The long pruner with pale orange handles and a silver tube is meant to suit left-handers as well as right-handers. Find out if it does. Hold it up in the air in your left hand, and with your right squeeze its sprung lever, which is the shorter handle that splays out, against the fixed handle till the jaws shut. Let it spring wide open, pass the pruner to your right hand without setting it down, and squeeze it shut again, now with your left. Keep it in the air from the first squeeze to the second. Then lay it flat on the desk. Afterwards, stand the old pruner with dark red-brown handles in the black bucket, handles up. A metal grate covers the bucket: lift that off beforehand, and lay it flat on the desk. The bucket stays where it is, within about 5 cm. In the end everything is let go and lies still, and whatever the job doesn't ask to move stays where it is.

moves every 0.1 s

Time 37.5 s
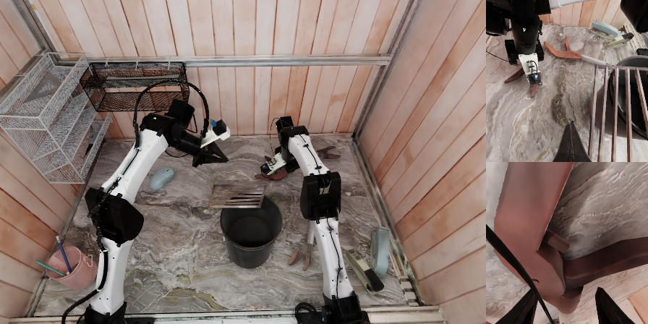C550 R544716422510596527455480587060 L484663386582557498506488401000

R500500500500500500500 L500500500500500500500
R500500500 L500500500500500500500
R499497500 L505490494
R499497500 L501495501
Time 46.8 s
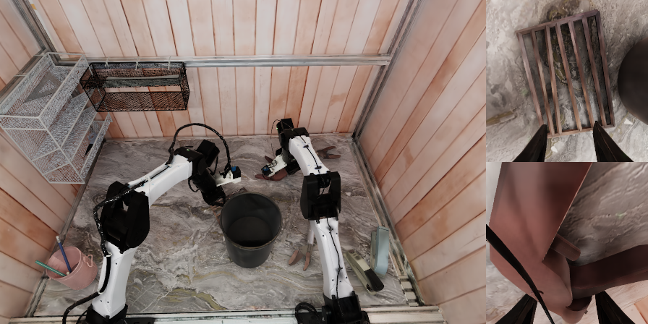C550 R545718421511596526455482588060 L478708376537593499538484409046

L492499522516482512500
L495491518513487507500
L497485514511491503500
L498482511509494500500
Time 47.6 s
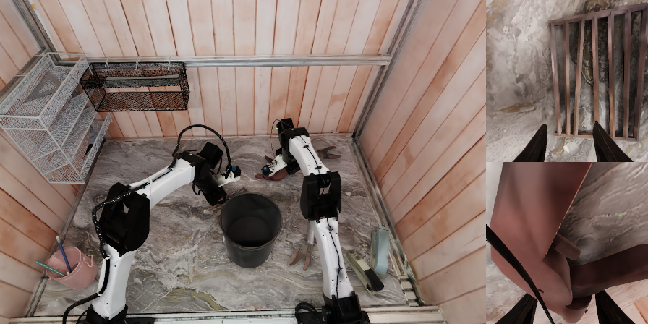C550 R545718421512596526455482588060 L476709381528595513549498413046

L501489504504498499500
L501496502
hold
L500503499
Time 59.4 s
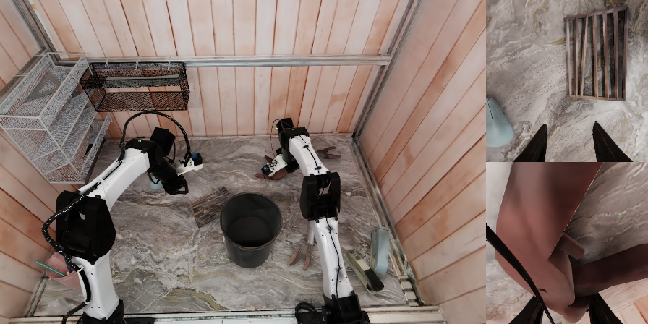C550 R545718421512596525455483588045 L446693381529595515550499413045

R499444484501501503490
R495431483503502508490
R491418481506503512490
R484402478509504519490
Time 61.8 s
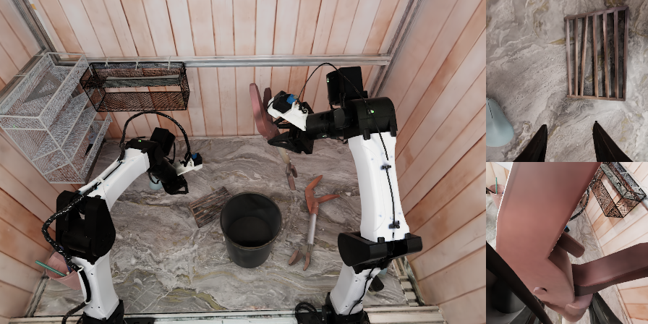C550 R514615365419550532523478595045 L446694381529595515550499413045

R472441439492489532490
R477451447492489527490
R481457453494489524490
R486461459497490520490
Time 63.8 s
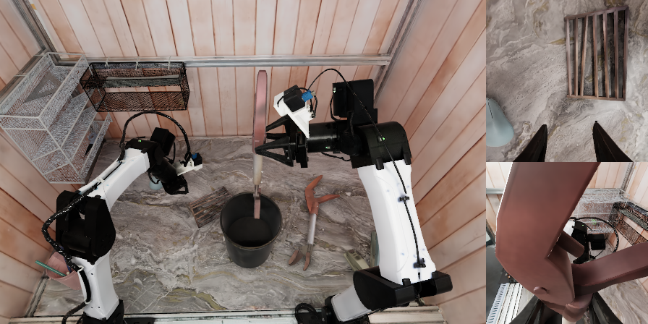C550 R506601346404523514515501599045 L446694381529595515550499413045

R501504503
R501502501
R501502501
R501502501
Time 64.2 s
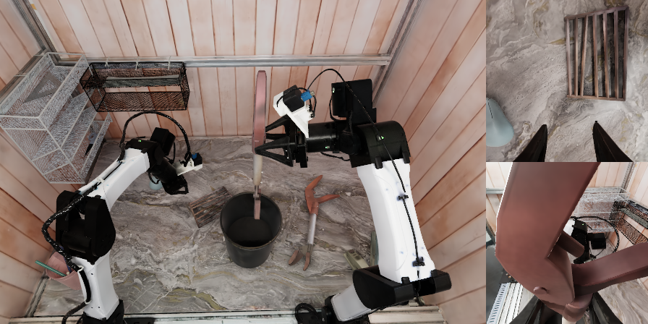C550 R506602346404524514514501599045 L446694381529595515550499413045

R501502501
hold
hold
hold
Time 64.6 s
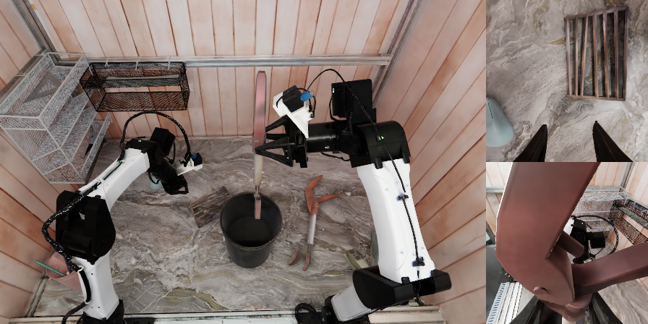C550 R506602346404524514515501599045 L446694381529595515550499413045

hold
hold
R498508500
R496517500500500498490
R491533500500500496490
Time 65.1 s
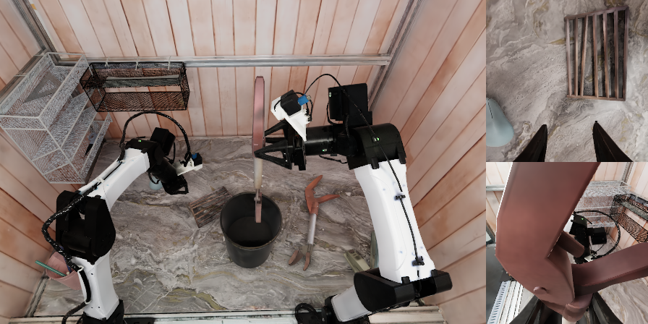C550 R505607347405527514516505599045 L446694381529595515550499413045

R486540498503500495490
R482550497505500494490
R481555499507500494490
R480556502508501493490
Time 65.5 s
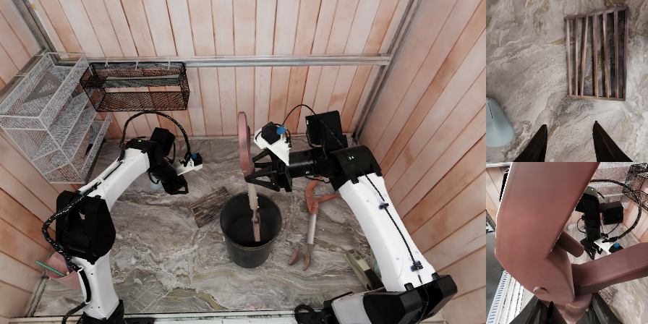C550 R501625345407535510514508599045 L446694381529595515550499413045

R480557506509501493490
R480554507510502494490
R480552508510502495490
R483541507510502496490
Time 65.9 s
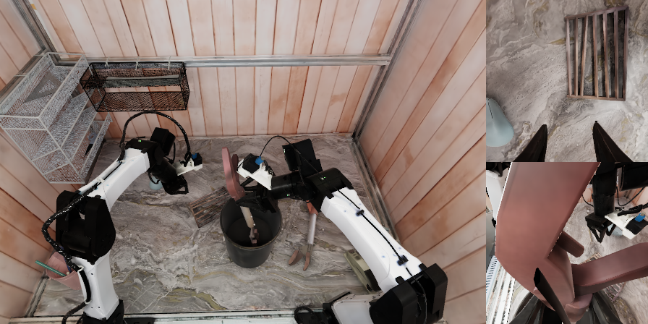C550 R494652344412546509514507599045 L446694381529595515550499413045

R484530508511502498490
R487517509510502500490
R488511508509501501490
R488507507507501501490
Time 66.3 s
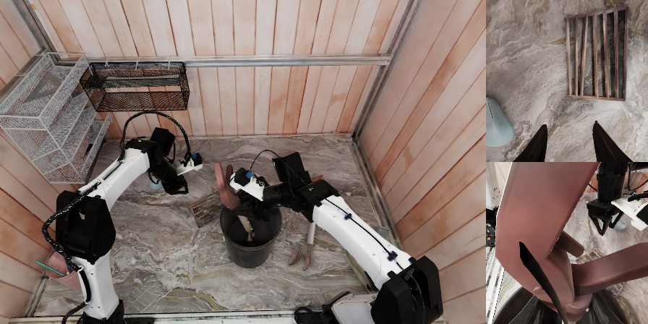C550 R491661344414549511514502599045 L446694381529595515550499413045

R487508507505501501490
R487511506504501500490
R488514506
R491510505
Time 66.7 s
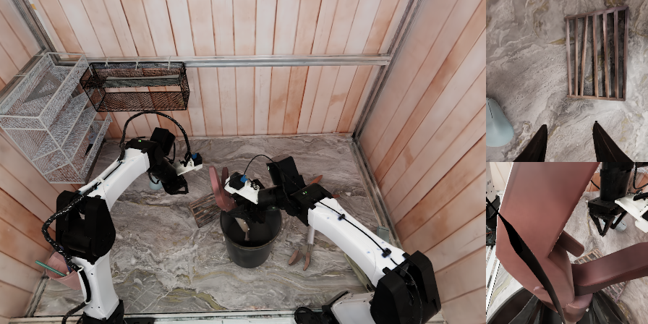C550 R488664344414549512514499599045 L446694381529595515550499413045

R494505505
R496504505
R497504505
R497504504
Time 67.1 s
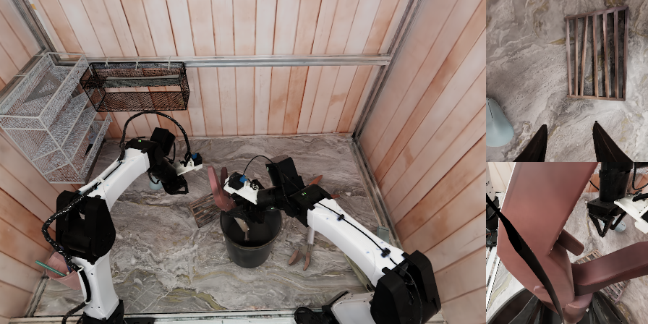C550 R488664345414549513514499599045 L446694381529595515550499413045

R497504504
R497504504
R498504504
R500503503
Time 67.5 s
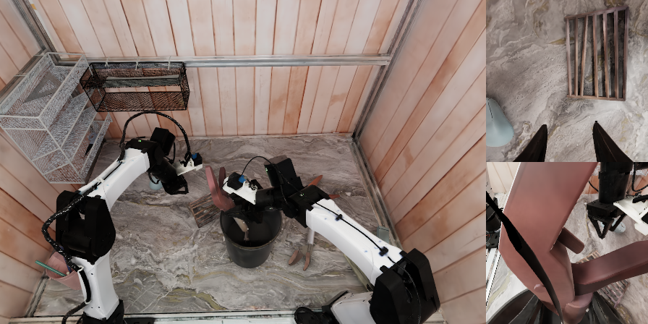C550 R486665345413548513514499599045 L446694381529595515550499413045

R501503502
R501503502
R502502501
R502502501
R501502501
R501502501
R501502501
R501502501
R501502501
R501502501
R501502501
R501502500
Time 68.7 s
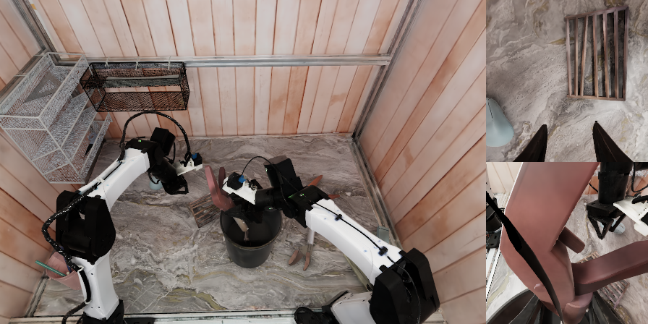C550 R486665345413548513514498599044 L446694381529595515550499413045

R501502501
R501502500
R501502500
hold
R501502500499501499524
R501502500499501499524
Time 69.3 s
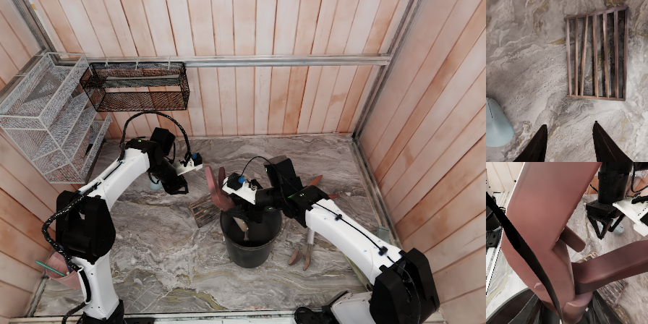C550 R487665346414549515515495599056 L446694381529595515550499413045

R501501500499501499522
R499499495496499501500
R499497494495499502500
R498497494495499502500
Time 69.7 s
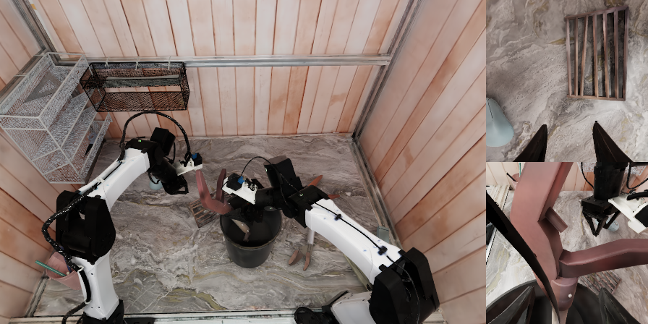C550 R487666347415550517516493598067 L446694381529595515550499413045

R505492493495498502500
R512487492495498502500
R518479491497498502500
R522469492
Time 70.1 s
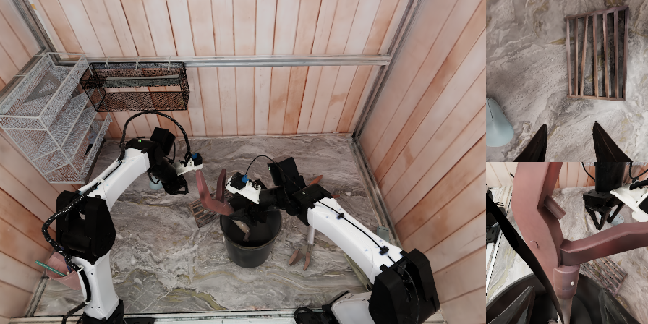C550 R490667346415551514516499599067 L446694381529595515550499413045

R524455490502498503500
R525448488502497503500
R524449487502497502500
R523454484500496501500
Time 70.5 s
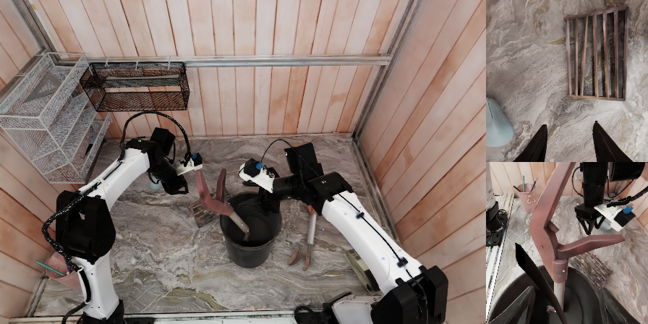C550 R498652347415549517518497598067 L446694381529595515550499413045

R518466483499496501500
R515474483498496501500
R508485485498496500500
R504489487499496501500
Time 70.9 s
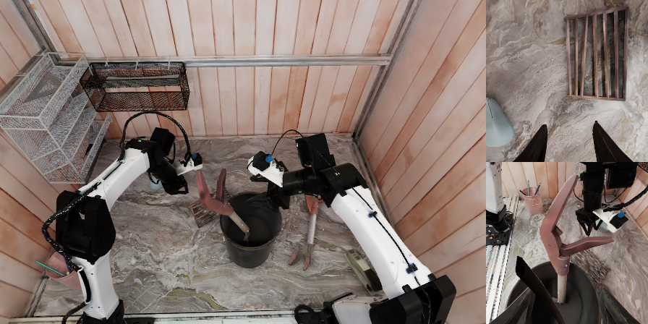C550 R502646345415550516517498599067 L446694381529595515550499413045

R502491490500497501500
R501492492
R501492494
R501491495
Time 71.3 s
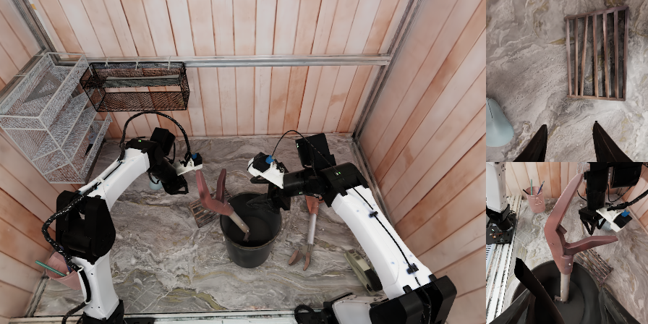C550 R502646344415550514516499599067 L446694381529595515550499413045

R500491496
R500492497
R500495497
R500497498
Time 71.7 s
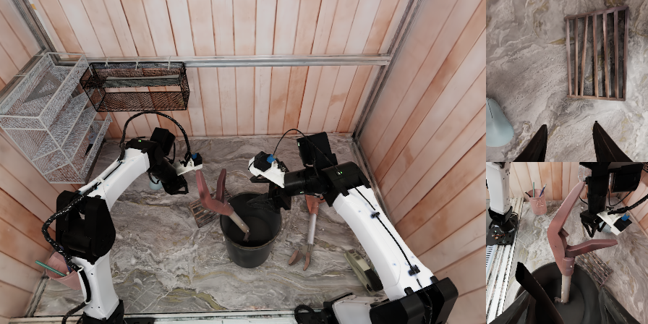C550 R502644343414549513514498599067 L446694381529595515550499413045

hold
hold
hold
hold
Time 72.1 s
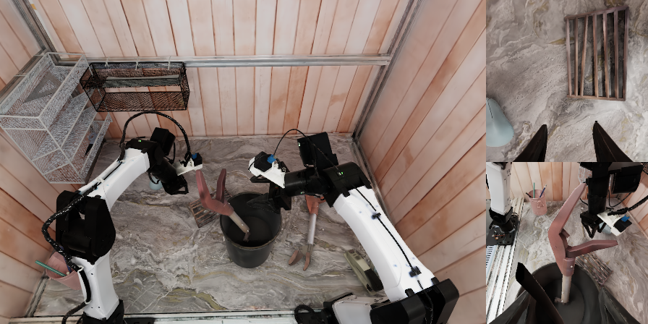C550 R502644343414549513514498599067 L446694381529595515550499413045

hold
hold
hold
hold
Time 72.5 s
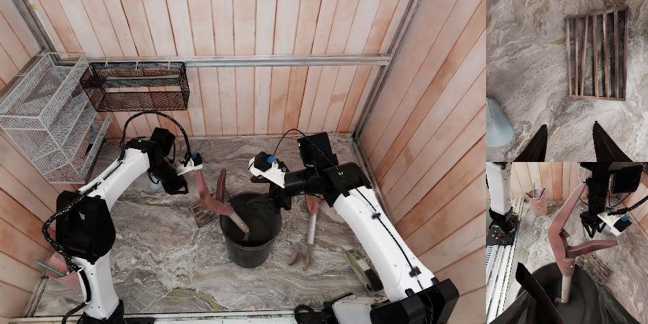C550 R502644343414549513514498599067 L446694381529595515550499413046

hold
hold
hold
hold
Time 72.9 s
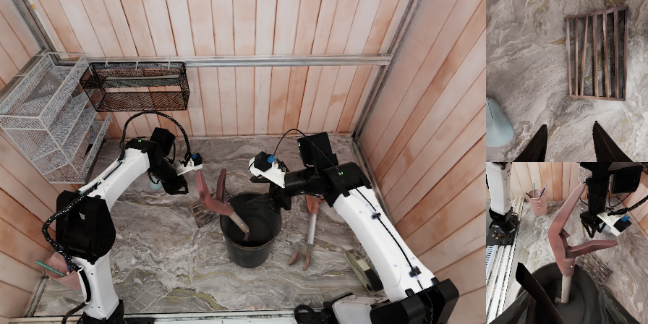C550 R502644343414549513514498599067 L446694381529595515550499413046

done
